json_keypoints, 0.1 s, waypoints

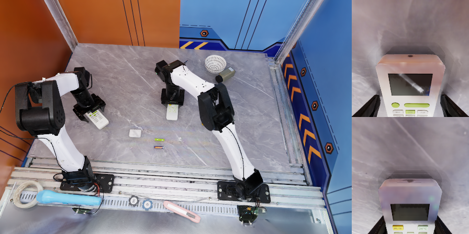R 379 -6 18, 0 -1 -100, -1 -100 1, 52. L 303 355 18, -2 -1 -100, 74 -67 -1, 78. Camera -162 -40 842, 50 2 -86, 6 -100 1
{"right": {"points": [379.1, -5.5, 137.9, 379.5, 30.0, 17.8, 379.1, -42.2, 18.1]}, "left": {"points": [305.6, 356.6, 138.3, 339.4, 322.3, 18.0, 266.7, 388.2, 18.8]}}

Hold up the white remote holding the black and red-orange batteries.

{"right": {"points": [381.2, -4.1, 138.1, 380.5, 10.5, 18.0, 380.4, -20.9, 18.3]}, "left": {"points": [305.8, 357.5, 138.2, 340.6, 324.0, 17.9, 266.5, 388.9, 18.7]}}
